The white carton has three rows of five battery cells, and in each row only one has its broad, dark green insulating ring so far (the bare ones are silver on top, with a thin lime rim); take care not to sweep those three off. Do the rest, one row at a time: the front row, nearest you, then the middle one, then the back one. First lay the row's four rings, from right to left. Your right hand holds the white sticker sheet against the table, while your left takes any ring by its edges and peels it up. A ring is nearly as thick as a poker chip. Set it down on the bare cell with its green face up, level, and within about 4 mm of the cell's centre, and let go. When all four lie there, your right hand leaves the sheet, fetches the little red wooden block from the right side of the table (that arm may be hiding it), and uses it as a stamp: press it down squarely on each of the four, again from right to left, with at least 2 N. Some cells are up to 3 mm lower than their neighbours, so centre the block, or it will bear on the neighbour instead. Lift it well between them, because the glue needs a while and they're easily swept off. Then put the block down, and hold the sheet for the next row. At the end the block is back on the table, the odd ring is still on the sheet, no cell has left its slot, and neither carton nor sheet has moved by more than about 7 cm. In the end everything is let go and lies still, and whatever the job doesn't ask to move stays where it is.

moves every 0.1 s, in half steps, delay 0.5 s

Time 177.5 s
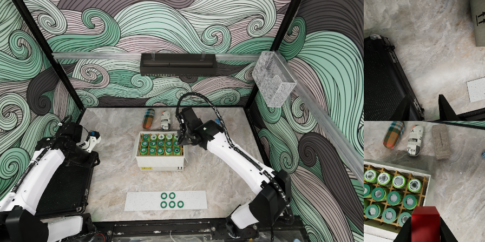C550 R513663363484581557597502524029 L409680337507596526597500476034

R605594524514496499490
R593596517508502498490
R550592503498498502490
R519596487488494503490
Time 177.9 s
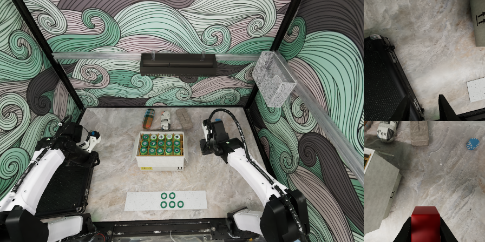C550 R538680363486580558596497527029 L409680337507596526597500476034

R492570494488490505490
R488550503490490507490
R485534511492490508490
R487530511492492508490
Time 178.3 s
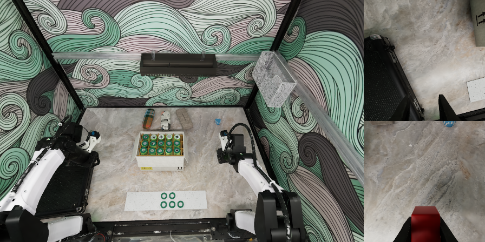C550 R560698362494580559598494518029 L409680337507596526597500476034

R487526511494492508490
R487522513494492508490
R487516515496492508490
R487512515498494508490
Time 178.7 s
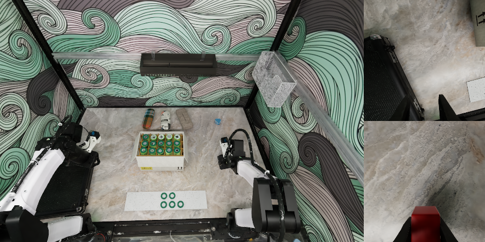C550 R562709359494585553598495520029 L409680337507596526597500476034

R489504517500494506490
R489502517500494506490
R489502517500494506490
R489502515500494506490
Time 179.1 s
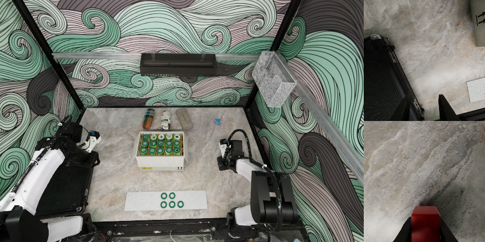C550 R562714358493587548598496520029 L409680337507596526597500476034

R489502513500494506490
R489502511500494506490
R492502506500496504490
R496502502
